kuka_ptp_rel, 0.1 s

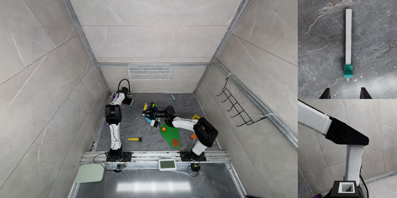R joints 43 98 53 62 -50 -65, 239 96 314, -7 98 18, 23 -16 96, 27. L joints 0 130 112 -57 3 13, 511 290 83, 27 -6 -96, -22 -97 0, 37. Camera -122 65 910, 65 -1 -76, -1 -100 0

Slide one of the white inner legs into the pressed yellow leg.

R: GRIP(0.0)
L: PTP_REL {A1 -0.04, A2 -0.01, A3 -0.04, A4 -0.04, A5 -0.03, A6 0.05}
L: GRIP(35.8)
